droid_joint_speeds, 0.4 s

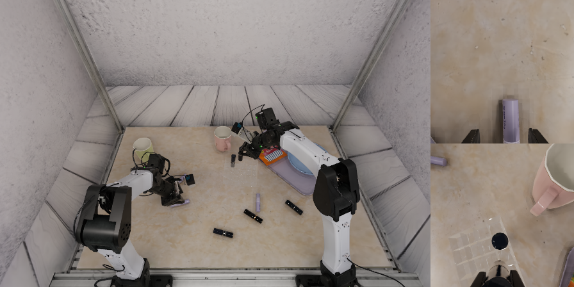R joints 22 121 107 -46 -24 -34, 461 -48 158, 28 54 -79, 89 -46 -1, 19. L joints -5 96 53 -34 28 67, 310 202 50, 16 -48 -86, -97 -26 -3, 38. Camera -135 61 887, 66 0 -75, 0 -100 0

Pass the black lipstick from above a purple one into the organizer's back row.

[0.00, 0.00, -0.13, 0.17, 0.00, 0.00, 1.00, 0.00, 0.00, 0.00, 0.00, 0.01, 0.00, 0.59]
